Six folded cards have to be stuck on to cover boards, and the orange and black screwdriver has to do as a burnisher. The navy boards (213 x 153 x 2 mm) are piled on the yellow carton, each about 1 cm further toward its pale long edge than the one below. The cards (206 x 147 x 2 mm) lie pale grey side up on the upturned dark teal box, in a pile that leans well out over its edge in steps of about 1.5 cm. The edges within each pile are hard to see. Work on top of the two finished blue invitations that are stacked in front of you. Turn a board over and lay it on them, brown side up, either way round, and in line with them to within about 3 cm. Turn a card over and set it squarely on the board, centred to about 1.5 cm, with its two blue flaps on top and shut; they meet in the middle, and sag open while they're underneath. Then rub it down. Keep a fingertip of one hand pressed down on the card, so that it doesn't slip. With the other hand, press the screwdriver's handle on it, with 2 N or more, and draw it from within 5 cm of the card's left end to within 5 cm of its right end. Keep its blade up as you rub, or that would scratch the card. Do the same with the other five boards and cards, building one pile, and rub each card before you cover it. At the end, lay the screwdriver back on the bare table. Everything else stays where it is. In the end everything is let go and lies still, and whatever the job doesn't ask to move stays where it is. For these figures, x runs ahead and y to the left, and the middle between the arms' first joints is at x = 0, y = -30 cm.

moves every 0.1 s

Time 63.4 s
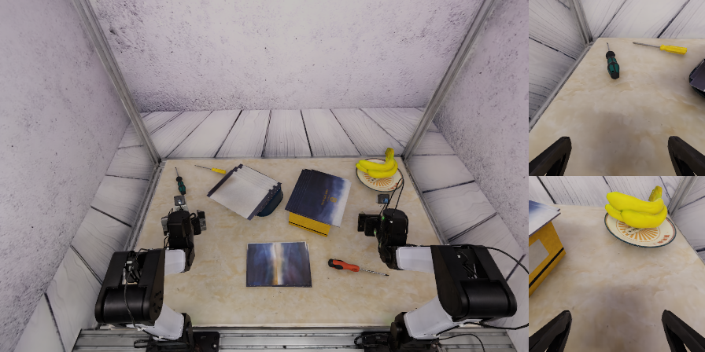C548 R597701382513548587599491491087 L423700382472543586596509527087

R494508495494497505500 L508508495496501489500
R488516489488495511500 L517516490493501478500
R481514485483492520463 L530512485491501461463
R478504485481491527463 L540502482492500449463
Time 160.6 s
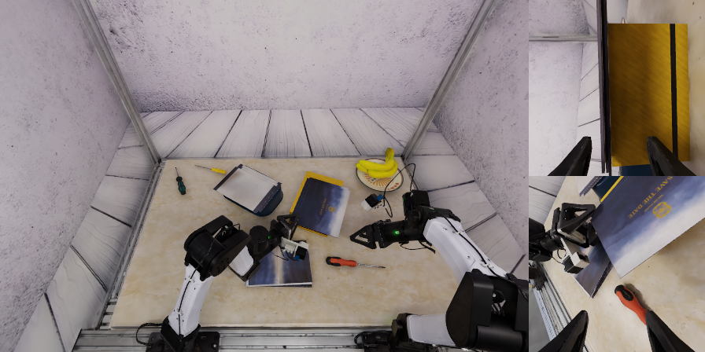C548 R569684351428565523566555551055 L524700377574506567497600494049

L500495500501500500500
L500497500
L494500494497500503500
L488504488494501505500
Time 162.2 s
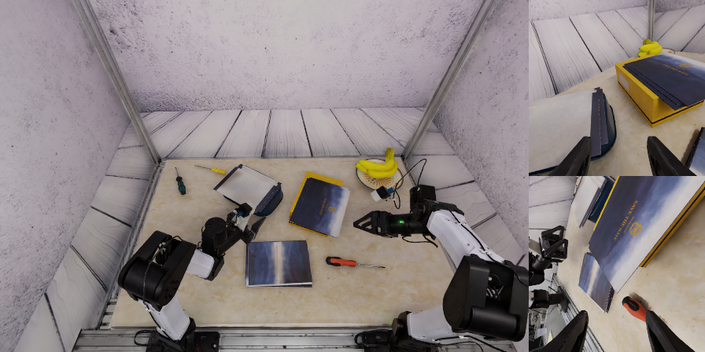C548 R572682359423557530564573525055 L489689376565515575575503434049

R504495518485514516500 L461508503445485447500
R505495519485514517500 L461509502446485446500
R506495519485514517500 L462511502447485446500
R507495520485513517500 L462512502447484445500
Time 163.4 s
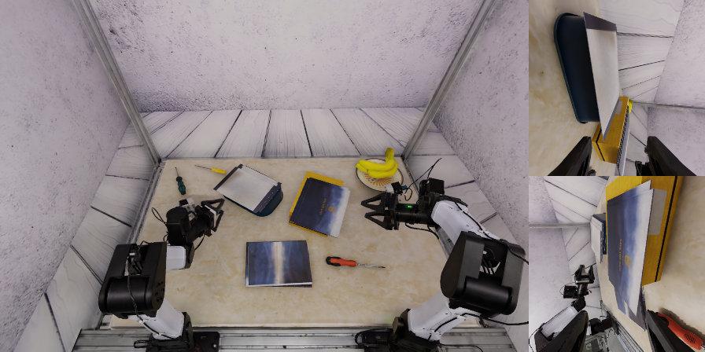C548 R579679371418541540539591485055 L460688383554524580515403519049

R500503502497500503500 L497498500497499497500
R500503502498500502500 L497499500497499498500
R499503502498500502500 L496499500
R499503500498500502500 L496499500
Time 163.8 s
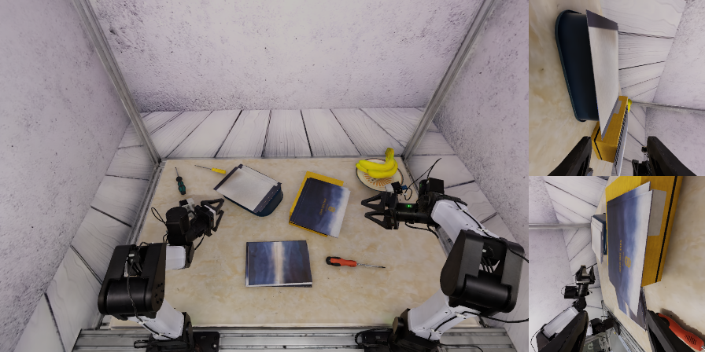C548 R579680371418541539538591484055 L459688383555525580513403521049

R499502500 L497499501
hold
hold
hold
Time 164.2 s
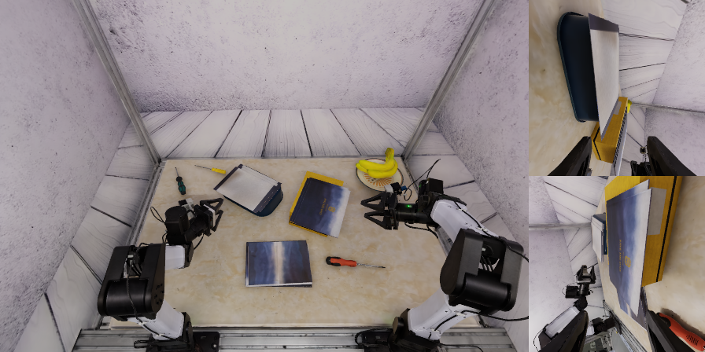C548 R578680371417540539537592483055 L459688383554525580512403522049

hold
hold
hold
R500498506503501502500
R501496512507502504500
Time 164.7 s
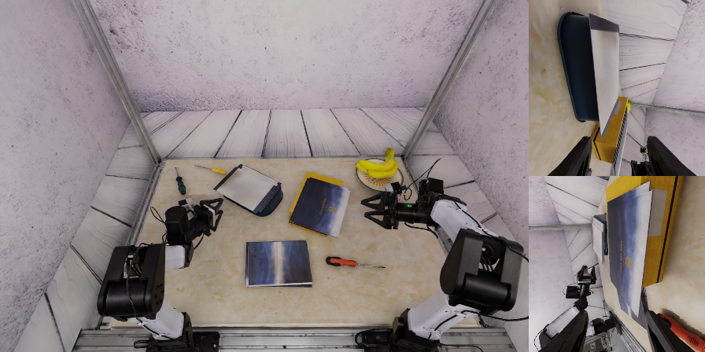C548 R579679372417539540536592485055 L459688383554525580512403523049

R500497514510503507500
R499501513510503509500
R498505510510503511500
R498505509510503511500
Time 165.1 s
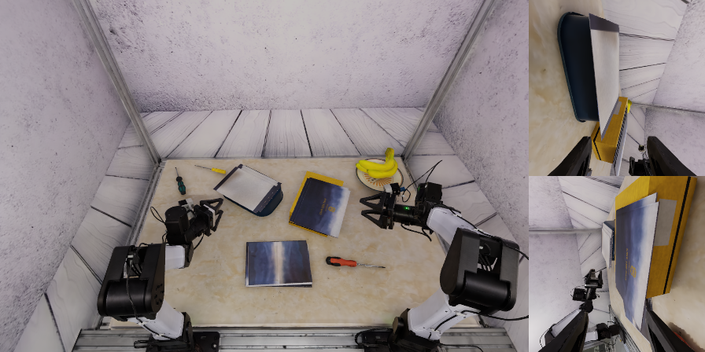C548 R578681375415530544528595489055 L459688383554525580512403523049

R499506507510502511500
R500504508510501510500
R501503507510500509500 L500495502504500500500
R501503506510500508500 L500490504507500499500
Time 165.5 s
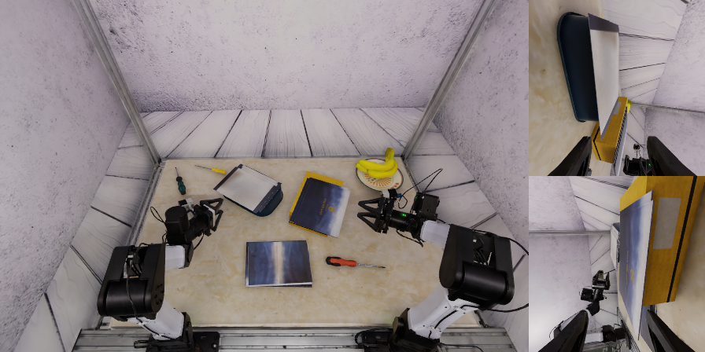C548 R577686376413516547515599494055 L459688383554524580512403521049

R501503504510499507500 L501486507512499498500
R501502503510499506500 L503487510515499497500
R501502502509499505494 L506503512513500495500
R501503501508500504494 L508516512511499494500
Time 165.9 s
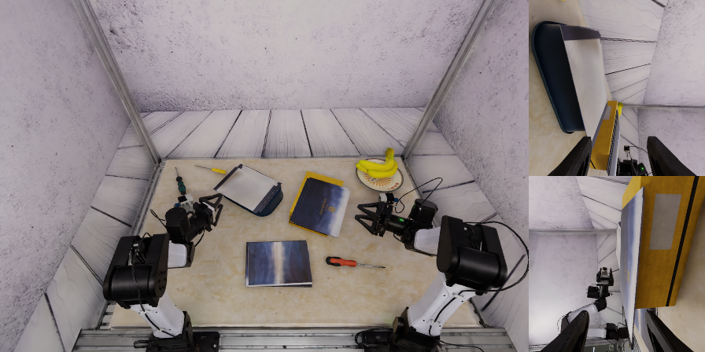C548 R576691376411507546506600497052 L459686387554514583509401510049

R500505503506501503500 L511528512506499494500
R498507504504503502500 L513531512503499494500
R493506507504503501500 L513523516502499496500
R487504509503503500500 L512517519502498498500
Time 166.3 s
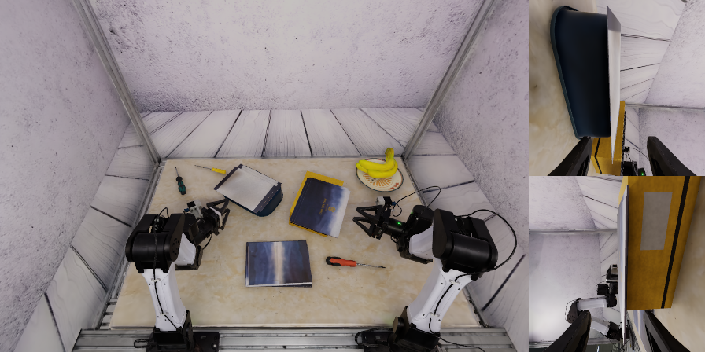C548 R575695376411503545502600497050 L463697391556512582504401511049

R483503511503503499500 L512509519502498499500
R480503512503504499500 L513509518
R483503512503504499500 L511511515
R486504511502505499500 L510513512499498500500
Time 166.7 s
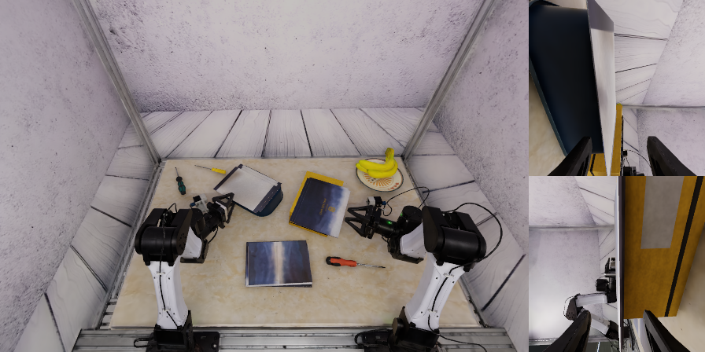C548 R568697377410503543501600497050 L467697397557508582504400507049

R491502510502505499500 L507514508
R495501509503505499500 L505515504497499500500
R498501508503505499500 L503514502497499500500
R500500508503505499500 L502514500497499500500
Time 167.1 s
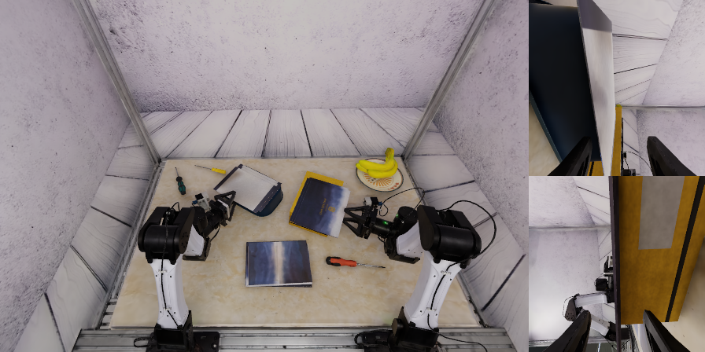C548 R566698378410503543501600496050 L468697399557507582504400506049

R500498508503505499500 L502514499497499500500
R500498507503504498500 L502514498497499500500
R500499507502504498500 L502514498497499500500
R500499507502504498500 L501511499497499500500
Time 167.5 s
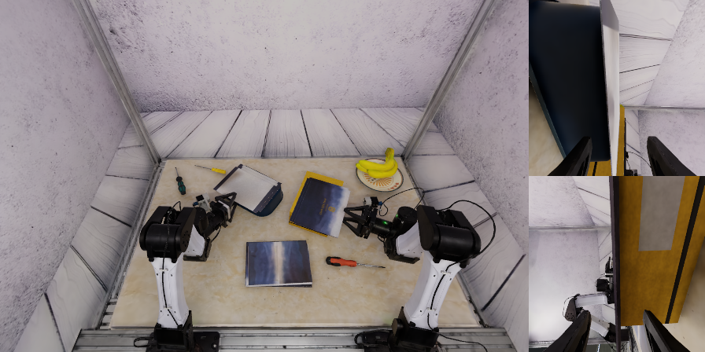C548 R566698378410503544501600497050 L469699399556509582504400508049

R501498506502504499500 L501506499
R501498505502503499500
R501497503
R500497501
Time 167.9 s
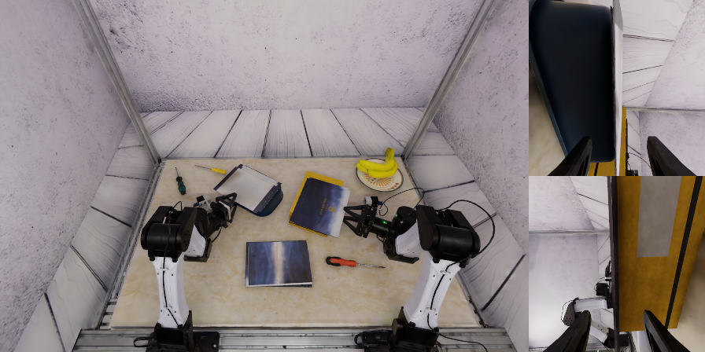C548 R567698379411503546502600497050 L469700399556509582504400509049

R500497500
R500497500
R500497499 L500502498
R500497499 L500502499
R500497499
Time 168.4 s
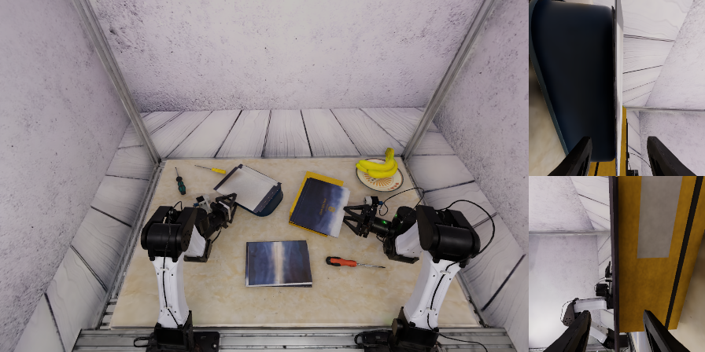C548 R567698380412503547502600497050 L469700399556510582504400509049

R500498499
R500498500
hold
hold
hold
